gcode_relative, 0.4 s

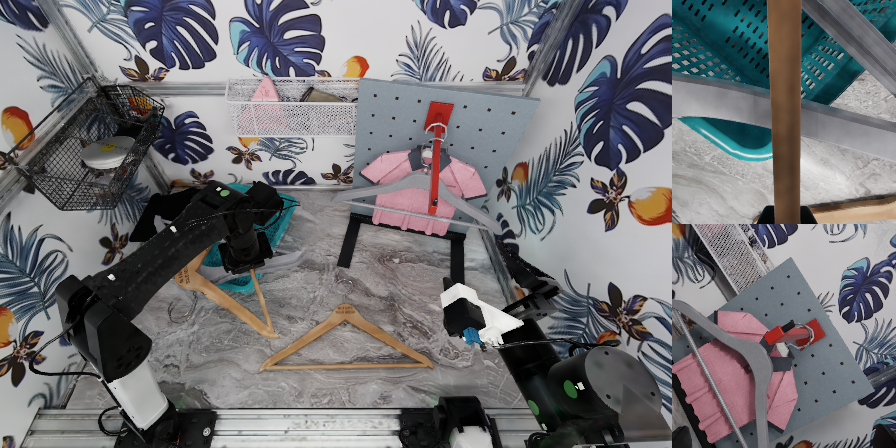R 165 -263 423, 97 25 2, 12 -55 83, 93. L 307 139 184, 10 11 -99, 42 -91 -6, 10. Camera -55 -61 798, 63 0 -78, 0 -100 0

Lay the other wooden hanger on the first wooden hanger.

T2 G91 G1 X-50.7 Y-46.7 Z-2.5 A2.6 B1.2 C-30.6 S0.0
